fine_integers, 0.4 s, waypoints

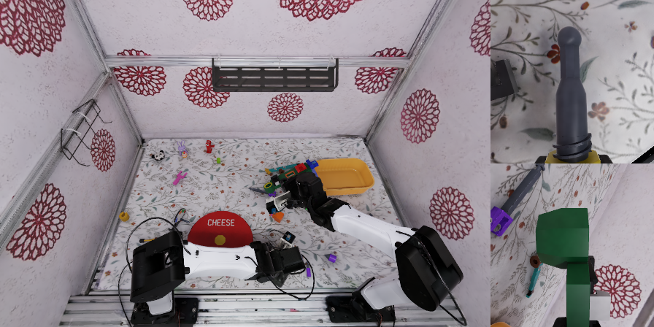R 377 -90 161, 80 33 -51, 35 45 83, 12. L 115 -45 54, 29 -26 -92, -60 -80 4, 29. Camera -129 61 885, 64 -1 -77, -1 -100 0
37745,-9005,16057,9828,20480,9620,1202,11511,-4479,5399,27845,-9243,5395,2881

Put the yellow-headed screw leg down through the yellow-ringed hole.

37721,-9055,15986,9854,20496,9580,0,13099,4957,13809,28583,-2318,1600,1738
